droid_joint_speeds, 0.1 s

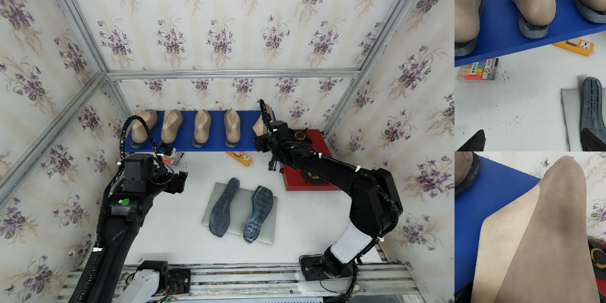R joints 24 102 76 -8 25 -4, 483 -149 216, 87 -5 -48, 10 -95 28, 94. L joints -7 56 55 -37 12 8, 295 234 255, 75 -28 -60, -35 -94 0, 84. Camera -74 83 789, 64 -6 -76, -8 -100 1

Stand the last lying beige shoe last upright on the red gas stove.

[0.01, 0.00, 0.01, -0.01, 0.01, 0.00, 0.00, 0.00, 0.00, 0.00, 0.00, 0.00, 0.00, 0.11]
